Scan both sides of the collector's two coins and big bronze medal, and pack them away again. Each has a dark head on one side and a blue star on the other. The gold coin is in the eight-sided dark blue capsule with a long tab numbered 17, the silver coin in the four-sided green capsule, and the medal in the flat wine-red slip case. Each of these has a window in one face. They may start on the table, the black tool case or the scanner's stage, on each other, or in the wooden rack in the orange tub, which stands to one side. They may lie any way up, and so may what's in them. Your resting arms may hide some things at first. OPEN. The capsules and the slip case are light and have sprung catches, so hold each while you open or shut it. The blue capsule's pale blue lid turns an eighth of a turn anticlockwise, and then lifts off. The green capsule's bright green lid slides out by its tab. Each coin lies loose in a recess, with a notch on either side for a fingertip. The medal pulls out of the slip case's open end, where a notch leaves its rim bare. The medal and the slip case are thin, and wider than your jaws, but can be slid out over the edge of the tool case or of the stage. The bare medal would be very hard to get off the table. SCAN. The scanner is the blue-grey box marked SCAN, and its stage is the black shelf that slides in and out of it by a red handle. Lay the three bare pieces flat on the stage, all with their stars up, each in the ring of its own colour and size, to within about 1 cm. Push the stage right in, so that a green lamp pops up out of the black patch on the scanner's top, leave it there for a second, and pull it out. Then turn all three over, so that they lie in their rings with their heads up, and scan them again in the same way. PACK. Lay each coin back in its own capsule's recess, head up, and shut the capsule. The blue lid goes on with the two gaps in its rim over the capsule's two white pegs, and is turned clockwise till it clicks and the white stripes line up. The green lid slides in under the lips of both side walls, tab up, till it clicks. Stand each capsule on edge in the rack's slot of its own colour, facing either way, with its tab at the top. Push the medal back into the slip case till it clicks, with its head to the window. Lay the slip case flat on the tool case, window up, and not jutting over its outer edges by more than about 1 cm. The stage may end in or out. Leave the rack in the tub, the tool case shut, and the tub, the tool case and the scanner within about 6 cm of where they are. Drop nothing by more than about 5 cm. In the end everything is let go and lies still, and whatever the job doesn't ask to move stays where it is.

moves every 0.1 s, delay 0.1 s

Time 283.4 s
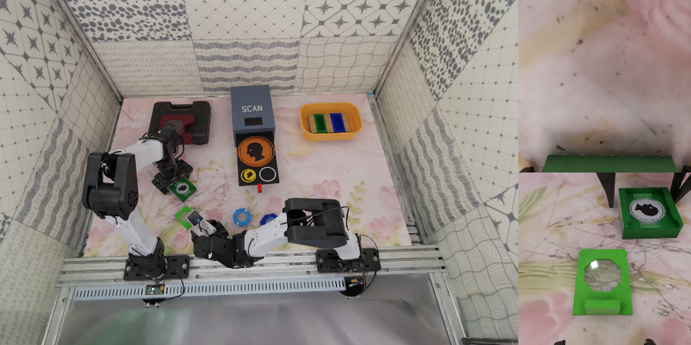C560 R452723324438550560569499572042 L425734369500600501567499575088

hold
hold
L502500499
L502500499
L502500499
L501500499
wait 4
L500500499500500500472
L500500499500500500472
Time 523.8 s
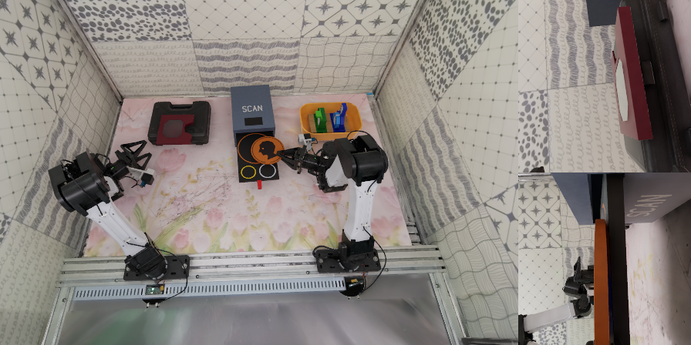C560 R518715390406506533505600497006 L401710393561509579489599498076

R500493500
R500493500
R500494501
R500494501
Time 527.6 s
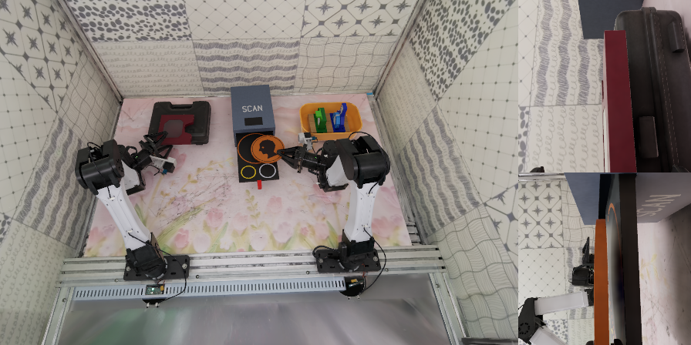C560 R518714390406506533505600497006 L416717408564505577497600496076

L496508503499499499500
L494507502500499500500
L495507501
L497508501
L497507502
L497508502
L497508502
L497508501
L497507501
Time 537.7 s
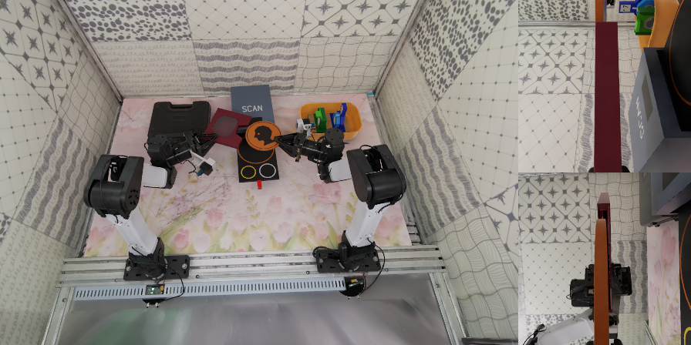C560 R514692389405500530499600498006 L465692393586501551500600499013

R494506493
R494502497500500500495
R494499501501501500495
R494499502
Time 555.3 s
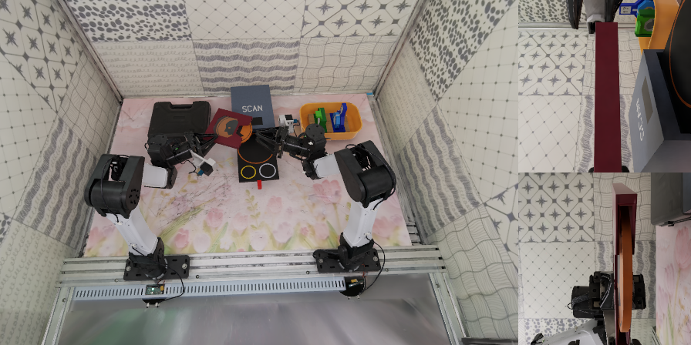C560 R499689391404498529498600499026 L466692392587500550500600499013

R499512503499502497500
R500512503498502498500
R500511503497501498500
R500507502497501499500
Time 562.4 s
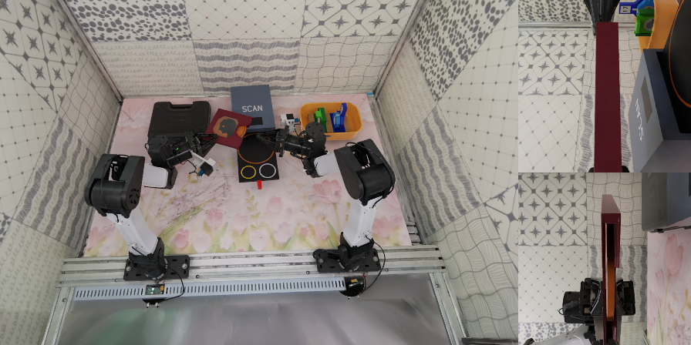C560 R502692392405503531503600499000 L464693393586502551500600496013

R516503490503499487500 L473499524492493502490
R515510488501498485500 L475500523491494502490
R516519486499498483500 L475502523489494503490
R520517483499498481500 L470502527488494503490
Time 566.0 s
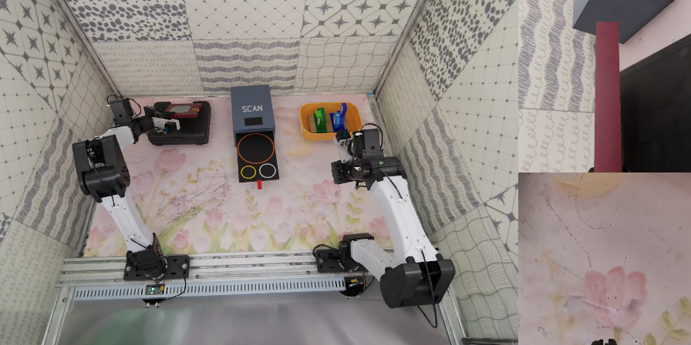C560 R564692360487586549597501524000 L422702426564537567502587451013

R503507492495500498500
R503507492495500498500
R502507492495500498500
R502506493496500498500
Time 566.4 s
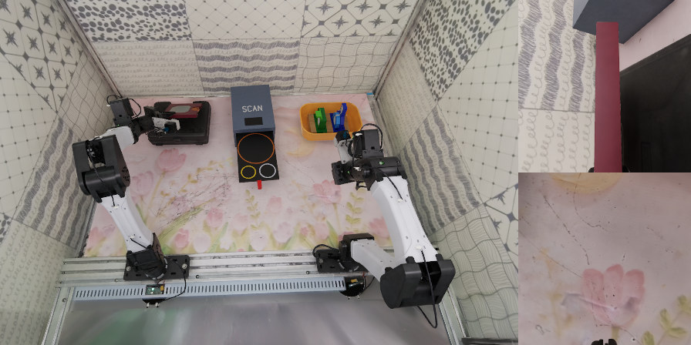C560 R564693359488587547597500524000 L422702426564537567502587451013

R501505495497500499500
R500503497
hold
hold
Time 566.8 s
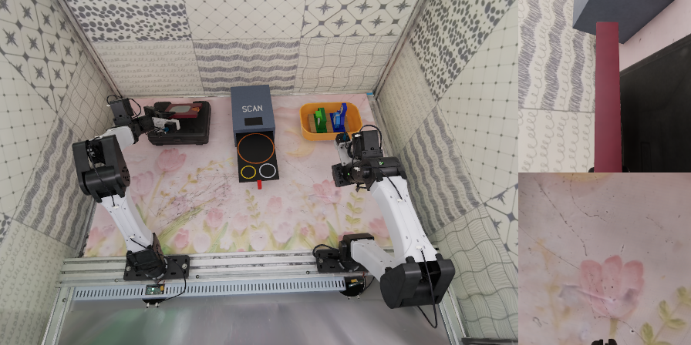C560 R565694357489589545597500524000 L422702426564537567502587451013

L500503500
L500506500
L500508500
L500510501
L500508501
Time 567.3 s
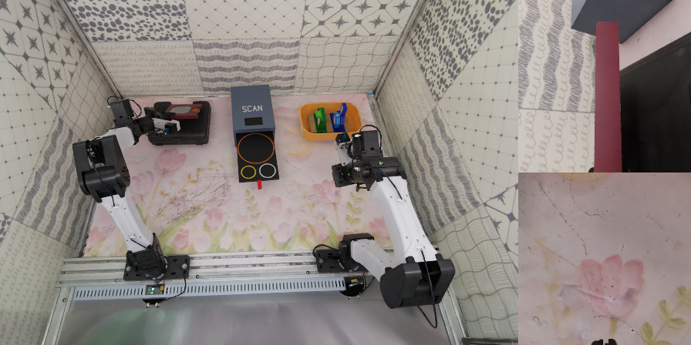C560 R565694357489589545597500524000 L422703426564537567502587451013

L500507501
L500505501500500500518
L500504501499500500518
L500505501499500500516
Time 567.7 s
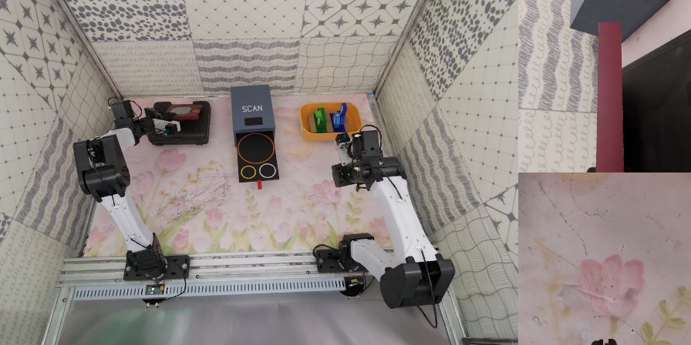C560 R565694357489589545597500524000 L422703426565535568502588453029

L499508499497500500500
L499509499496499500500
L499509499496499500500
L500514496497500500500
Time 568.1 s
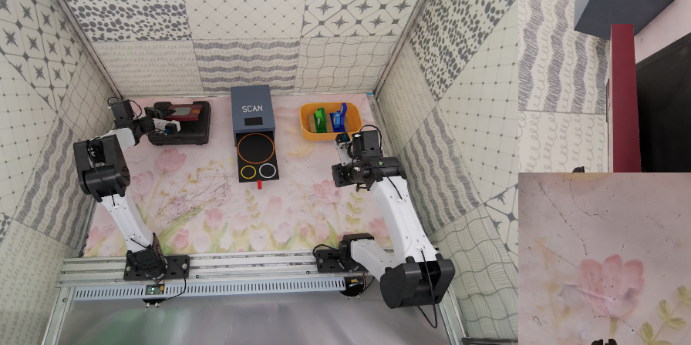C560 R565694357489589545597500524000 L422703426565535568502588453030

L500520494
L500523492
L500524491
L500515490501500500500
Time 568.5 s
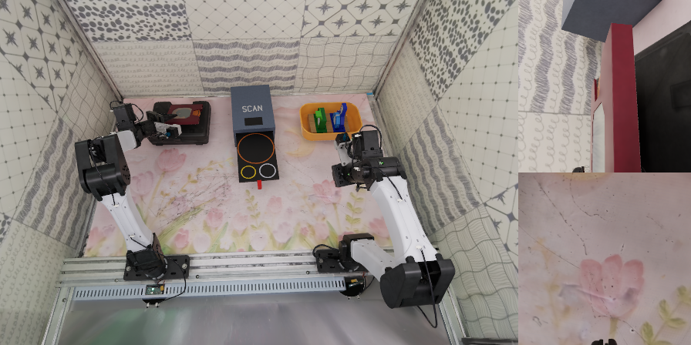C560 R565694357489589545597500524000 L423710424565537566502587450030

L499505489503500501500
L499499485504501501500
L498494483504500501500
L498489486505500501500
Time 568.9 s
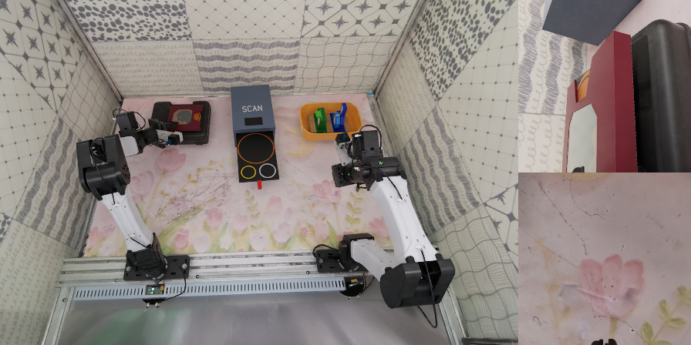C560 R565694357489589545597500524000 L423715420566537566502586449030

L499484487505500501500
L500484488505500501500
L499484487505500501500
L499486489504500501500
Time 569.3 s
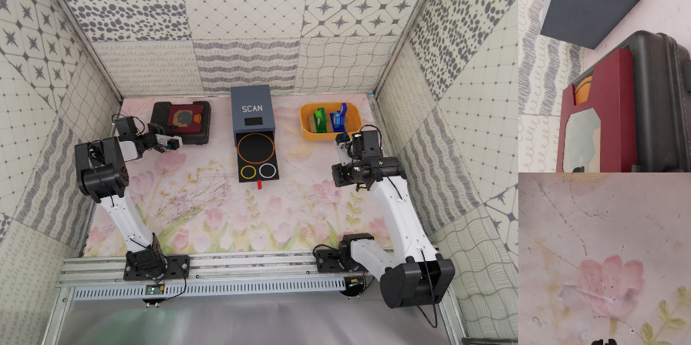C560 R565694358489589545597500524000 L423713416566536566502587451030

L499491492
L499494494
L498498495
L498500496499498502500
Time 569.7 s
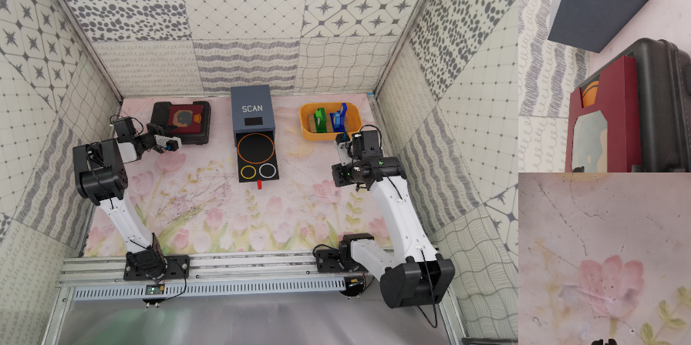C560 R565694358489589545597500524000 L423712415566534566502588452030

L497503497499498502500
L497504497498498502500
L497504497498498502500
L497504497498498502500
L497504497498497502500
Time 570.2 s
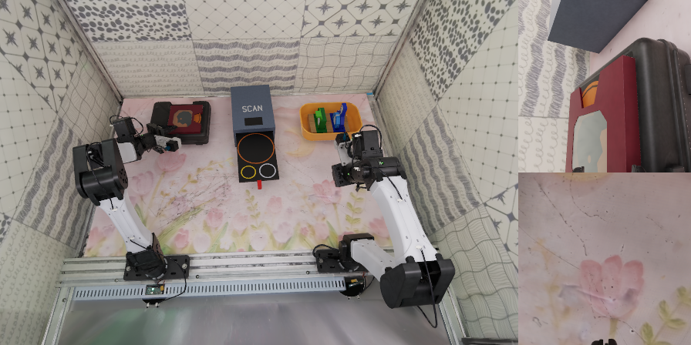C560 R565694358489589545597500524000 L423712415566534566502588453030

L497504497498497502500
L497504497498497501500
L497501499
L498498500
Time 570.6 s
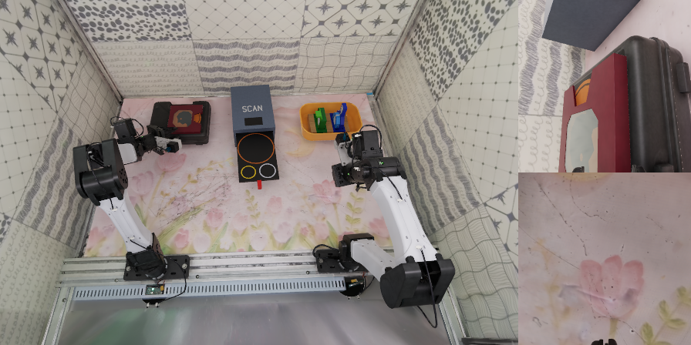C560 R565694358489589545597500524000 L423714414565536567502587451030

L499497500
L500497500
L500498500
hold
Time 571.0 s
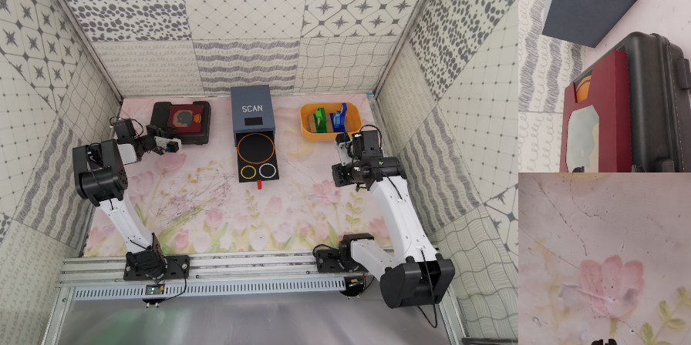C560 R565694358489589545597500524000 L422714414564536568501587451030

L500488488
L500476477
L500469470497497499500
L501467471495495497500
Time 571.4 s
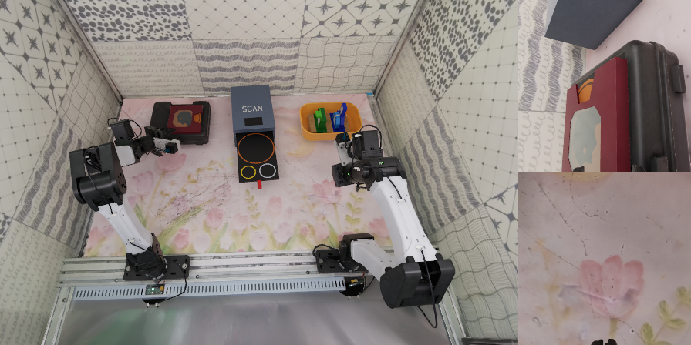C560 R565694358489589545597500524000 L422707409563536569502587452030

L503482472490490495500
L503497473484485492500
L502505474481482490500
L501504476480480490500
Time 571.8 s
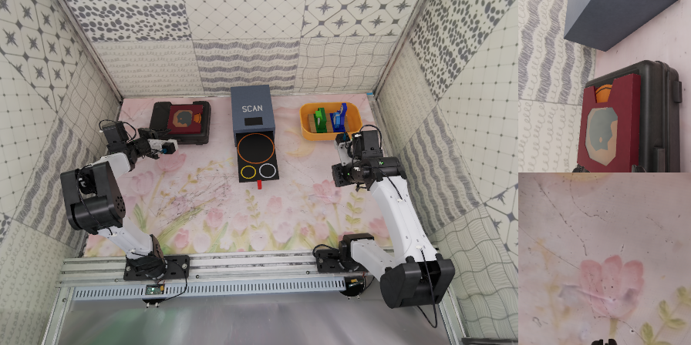C560 R565694358489589545597500524000 L423701399556539573513583445030

L500501477481479490500
L500501477481478490500
L499503477481478490500
L499505476480478489500
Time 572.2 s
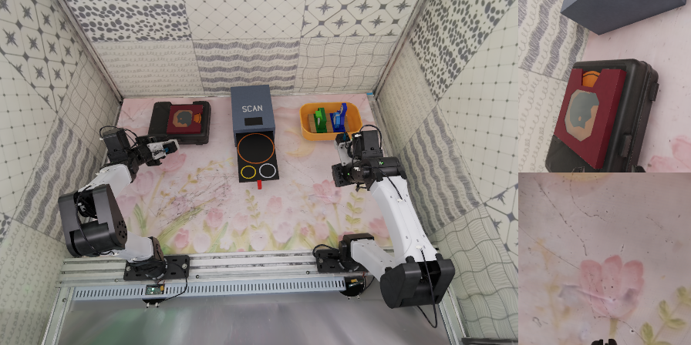C560 R565694358489589545597500524000 L423698392545546577532572438030

L498506476480478489500
L498506475479477489500
L498506474479477490500
L498507473479477490500
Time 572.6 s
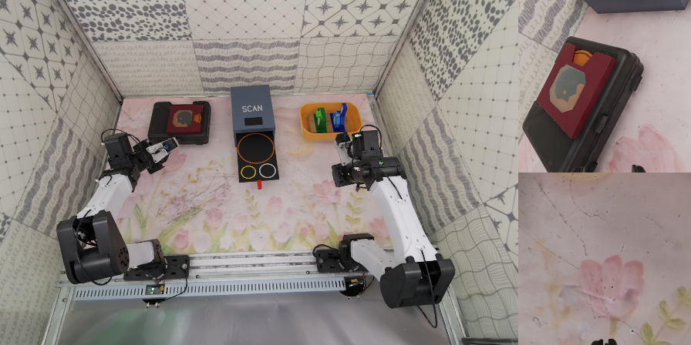C560 R565694358489589545597500524000 L424696383533555577555556437030

L498508472479477490500
L497508472479477490500
L497507472479477490500
L497504473479477490500
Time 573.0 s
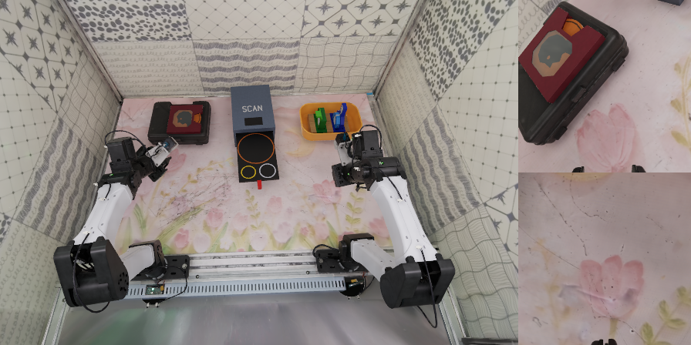C560 R565694358489589545597500524000 L424697375524564573570540441030

L497499474481477491500
L497495475482477491500
L497495474482476491500
L496496474482476491500
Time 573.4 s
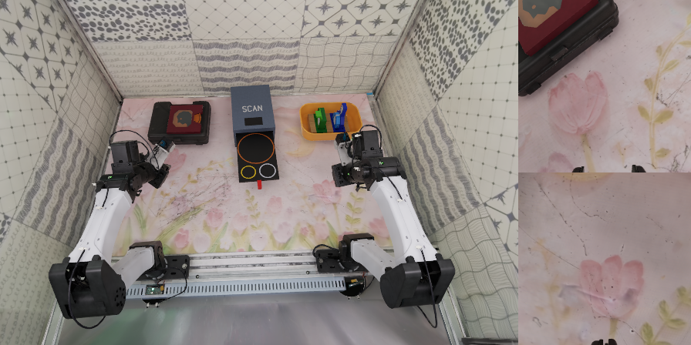C560 R565694358489589545597500524000 L425696366515575564587521454030

L497497482487483494500
L497497483488484495500
L498496485489486496500
L499494486490486496500
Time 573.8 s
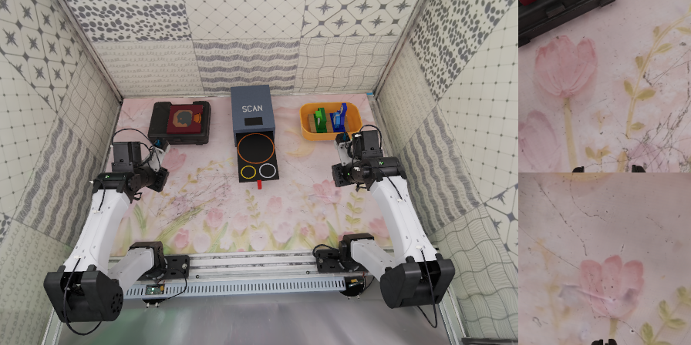C560 R565694358489589545597500524000 L424696360511582556593511465030

L499493491493490497500
L498495492494491497500
L499495493495492498500
L500493494495493498500
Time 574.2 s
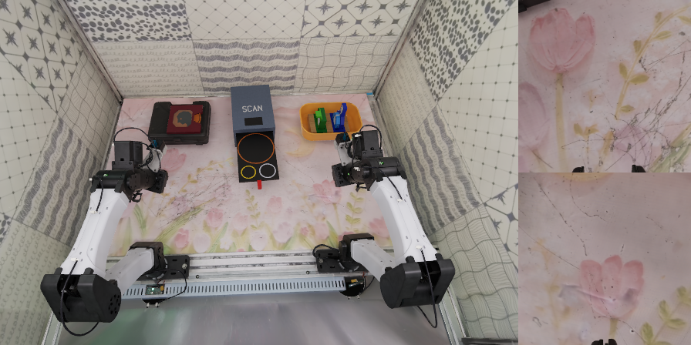C560 R565694358489589545597500524000 L424696356509586550597504476030

L500492495496493498500
L500492495496493498500
L500493495496494498500
L500494498497496499500
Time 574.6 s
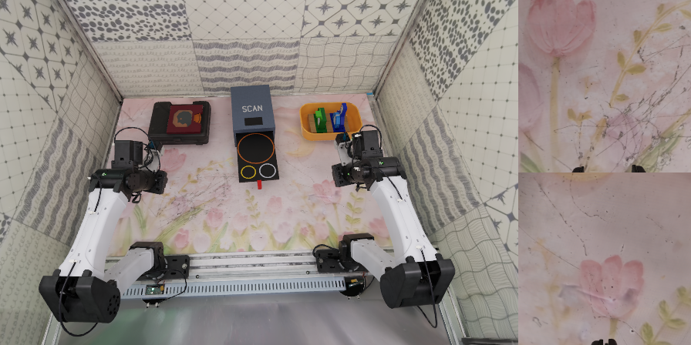C560 R565694358489589545597500524000 L424695353509588547598500481030

L500494501
L500494503
L501494504
L501494505
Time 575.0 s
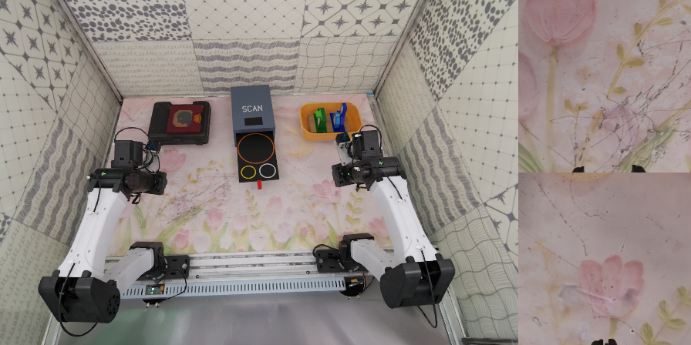C560 R565694358489589545597500524000 L424695352509589545599498484030

L501493506
L500495505
L500498504
hold
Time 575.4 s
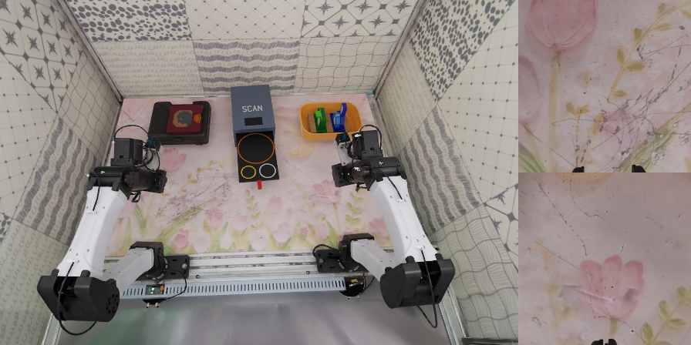C560 R565694358489589545597500524000 L424694353508588546599499484030

hold
hold
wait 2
R500500500500500500540
R500500500500500500540
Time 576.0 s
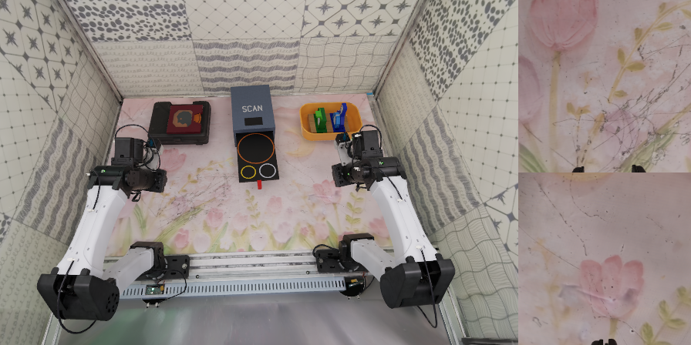C560 R565694358489589545597500524013 L424694354508589546599500484030

R500500500500500500532
R500500500500500500506
hold
hold
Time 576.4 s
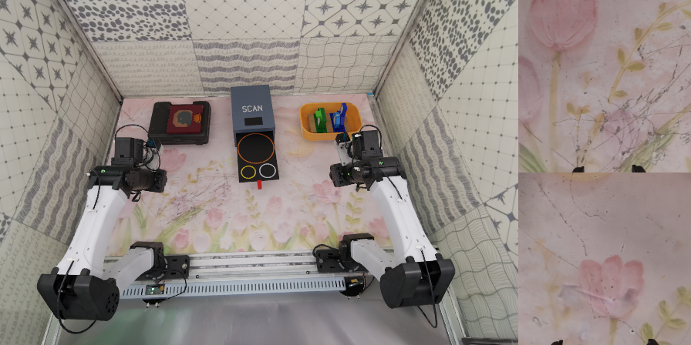C560 R565694358489589545597500524045 L424694354508589546599500484030

hold
hold
hold
hold
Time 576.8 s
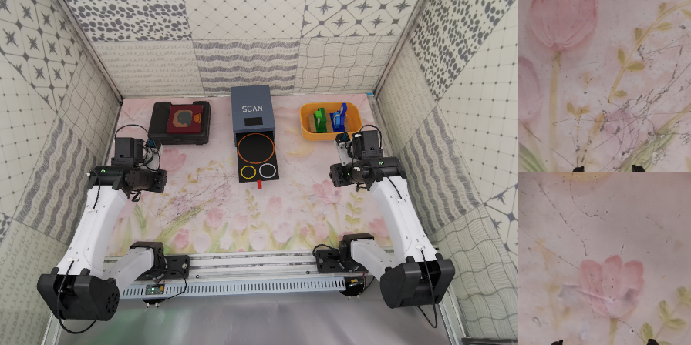C560 R565694358489589545597500524045 L424694354508588546599500484030

hold
hold
hold
hold
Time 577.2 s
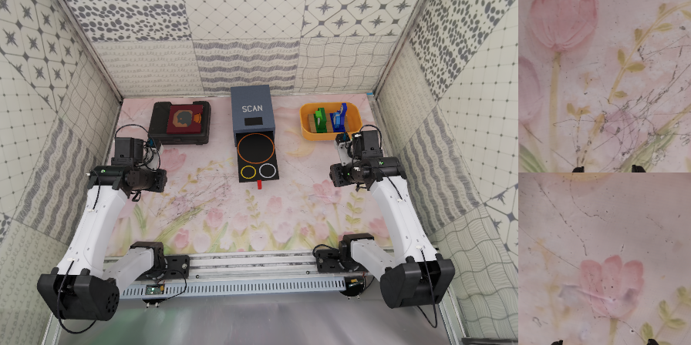C560 R565694358489589545597500524045 L424694354508588546599500484030

hold
hold
hold
hold
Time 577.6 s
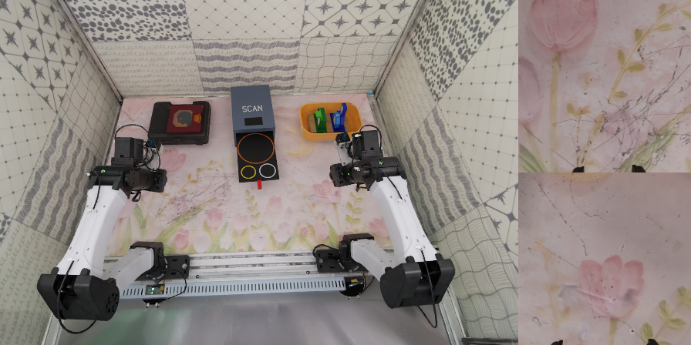C560 R565694358489589545597500524045 L424694354508588546599500484030

done
